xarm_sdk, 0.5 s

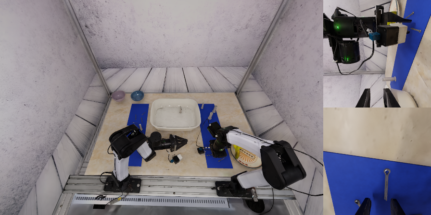R 186 -230 30, -2 -1 -100, 99 14 -2, 23. L 216 -44 124, 17 -98 -4, -2 4 -100, 16. Camera -157 50 862, 65 6 -76, 4 -100 -4
right.set_servo_cartesian([186.1, -230.2, 30.2, -178.7, 0.5, 98.1])
right.set_gripper_position(221)
left.set_servo_cartesian([216.0, -44.2, 124.0, -92.5, -0.6, -170.1])
left.set_gripper_position(152)

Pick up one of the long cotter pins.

right.set_servo_cartesian([191.7, -228.2, 12.1, -179.5, 0.4, 98.4])
left.set_servo_cartesian([215.9, -44.1, 123.9, -92.5, -0.6, -170.2])
left.set_gripper_position(137)
